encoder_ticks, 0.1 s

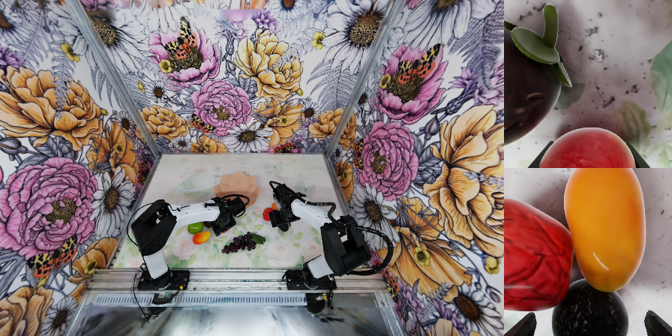R joints 21 85 48 -45 1 5, 246 -207 46, 14 4 -99, 29 -96 0, 89. L joints -50 106 65 -49 -10 -85, 221 80 18, 13 11 -99, 56 -83 -2, 58. Camera -131 -58 889, 65 0 -76, 0 -100 0
2289,3014,2596,1536,2064,2105,89,1477,3253,2784,1493,1935,1081,58

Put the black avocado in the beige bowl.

2291,3039,2550,1613,2062,2106,88,1484,3207,2875,1365,1938,1136,17
